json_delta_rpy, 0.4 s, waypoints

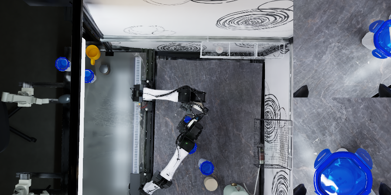R 264 123 175, 17 33 -93, 89 -47 0, 93. L 275 261 235, 30 -21 -93, -58 -82 0, 94. Camera 23 256 2016, -1 2 -100, 100 2 -1

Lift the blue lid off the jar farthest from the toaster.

{"right": {"position": {"x": 2.9, "y": 3.3, "z": -24.6}, "rotation": {"roll": -2.1, "pitch": 1.2, "yaw": 0.0}, "grip": 1.00}, "left": {"grip": 1.00}}
